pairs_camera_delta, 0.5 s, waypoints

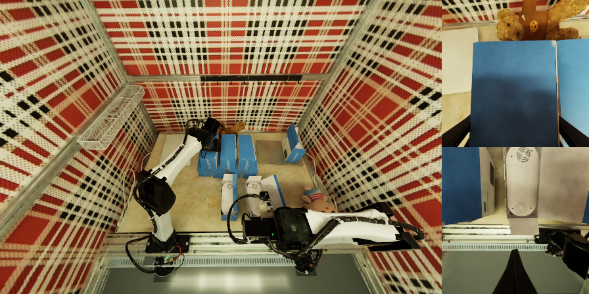R 166 305 531, 2 40 92, 100 -5 -1, 0. L -61 2 757, 4 17 98, 100 3 -5, 81. Camera 799, -1 -63 -77

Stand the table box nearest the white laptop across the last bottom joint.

L: position x=+2 y=-7 z=-1 rotation rx=+1.5 ry=+0.4 rz=-0.3 grip=-5
